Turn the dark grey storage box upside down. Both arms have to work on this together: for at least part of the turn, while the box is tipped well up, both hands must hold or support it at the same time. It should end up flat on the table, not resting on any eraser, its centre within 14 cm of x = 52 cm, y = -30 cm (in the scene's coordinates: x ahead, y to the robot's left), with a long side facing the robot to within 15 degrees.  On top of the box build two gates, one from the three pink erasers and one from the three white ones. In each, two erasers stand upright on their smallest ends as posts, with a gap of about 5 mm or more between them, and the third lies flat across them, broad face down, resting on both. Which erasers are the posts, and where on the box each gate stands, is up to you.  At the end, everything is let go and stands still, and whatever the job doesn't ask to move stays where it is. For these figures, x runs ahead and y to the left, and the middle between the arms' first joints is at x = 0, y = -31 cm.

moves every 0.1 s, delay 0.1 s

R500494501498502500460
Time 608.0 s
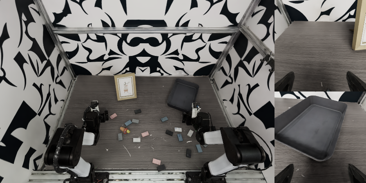C552 R588718367506550586600498495091 L437709375491537592600505508091

R500487502496505500460
R496475516494510499477
R492463531494514499500
R490470538493515499500
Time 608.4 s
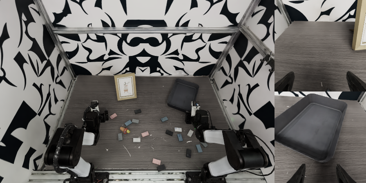C552 R585712372509553584600497491049 L437709375491537592600505508091

R493487534490515499500
R494506529487515499500
R498514515488512499500
R496509518491511499500
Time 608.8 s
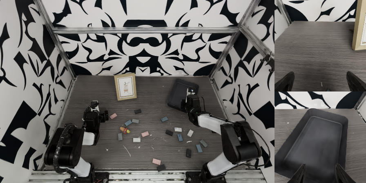C552 R580707385518559579598495481049 L437709375491537592600505508091

R494504524493512499500
R488500535494512499500
R485502537494512499500
R487506534493513498500
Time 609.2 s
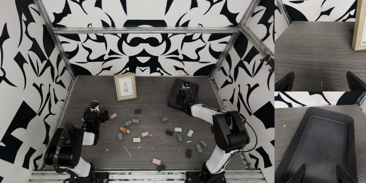C552 R575707396524563574596494474049 L437709375491537592600505508091

R489510530492513498500
R490515528491513498500
R491518525491513497500
R492518523492512497500
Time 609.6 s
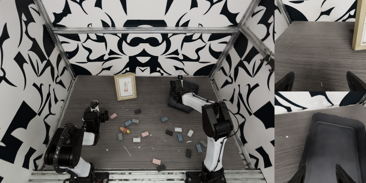C552 R568709409531567567593492465049 L437709375491537592600505508091

R496515513493510497500
R498512509494508497500
R499508508495507497500
R498505511497506498500
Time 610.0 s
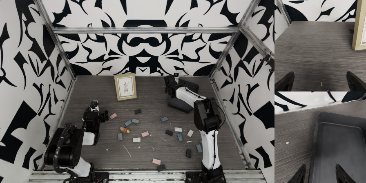C552 R566712415535571561591489460049 L437709375491537592600505508091

R497505508497505497500
R498506505497505497500
R498506504497505497500
R499506504497504497500
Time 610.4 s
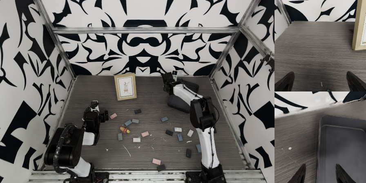C552 R564713419537572559590489458049 L437709375491537592600505508091

R499505504497504497500
R499505505498504497500
R500505503498504497500
R501505500498503497500
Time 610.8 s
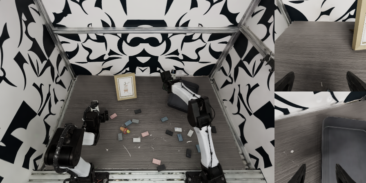C552 R562713421538572558589488457049 L437709375491537592600505508091

R502505497498503498500
R502503498499503498500
R502503499500503498500
R502502500500502498500
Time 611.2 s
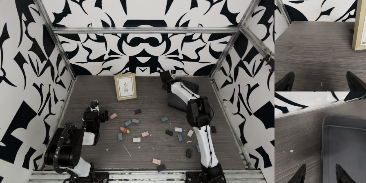C552 R563714421538573557589487456049 L437709375491537592600505508091

R502502499
R501502499
hold
hold
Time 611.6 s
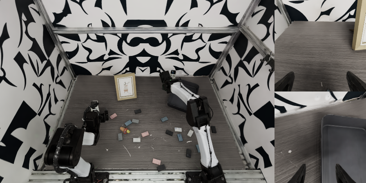C552 R563714421540572556588486455049 L437709375491537592600505508091

hold
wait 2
R496497504500495500500
R493495507500490500500
R491493508500483500500
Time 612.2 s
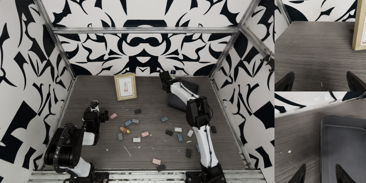C552 R563714421540572556589485456049 L437709375491537592600505508091

R489491507501477501500
R491491500501473501500
R493480498503471502500
R495467501507471504500
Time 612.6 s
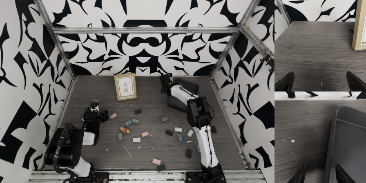C552 R561722417529577557595480478049 L437709375491537592600505508091

R495461503510470505500
R494465500510469504500
R494472497509468504500
R493477495508468503500
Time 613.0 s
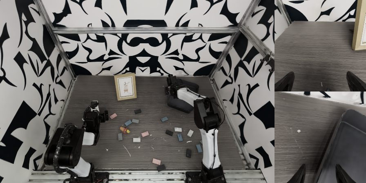C552 R564719414514577563599483498049 L437709375491537592600505508091

R493477493508468503500
R494478491507468503500
R496480488507468503500
R497482487506467502500
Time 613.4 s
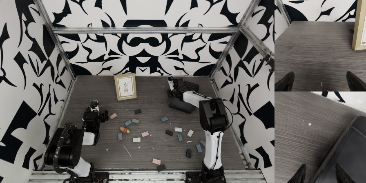C552 R565719411493575565595486527049 L437709375491537592600505508091

R498484484505467502500
R498487482505467501500
R498489479504467501500
R501491480503467501500
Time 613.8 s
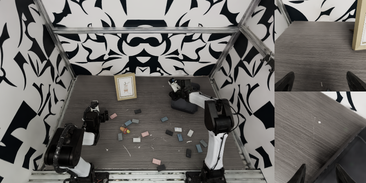C552 R568718409475574563585486551049 L437709375491537592600505508091

R505493481502467501500
R504494479501468501500
R503497478500468500500
R496501479500468501500
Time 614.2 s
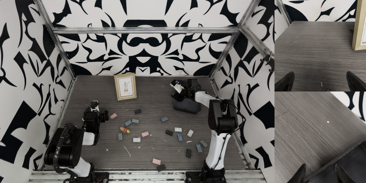C552 R572716407460573555569484571049 L437709375491537592600505508091

R492507481499469502500
R486514490498476503500
R485519495497484503500
R485522498497490503500
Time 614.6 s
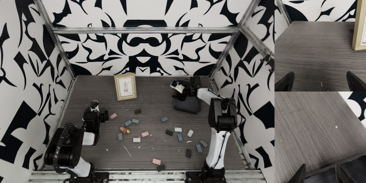C552 R571717409448571547552482584049 L437709375491537592600505508091

R488524497496493502500
R490525497496495501500
R492526496495496501500
R495526495495497500500
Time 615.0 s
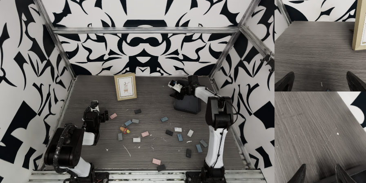C552 R568718411445570546549482585049 L437709375491537592600505508091

R497527494494498500500
R497528494494498500500
R499527493494498500500
R500528489494499499500
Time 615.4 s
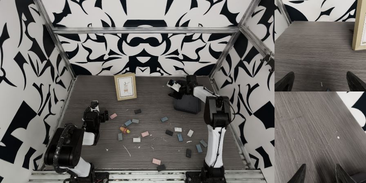C552 R565719414444569546548482586049 L437709375491537592600505508091

R502529486494499499500
R502528485494499499500
R503528485494499499500
R503529484493499498500
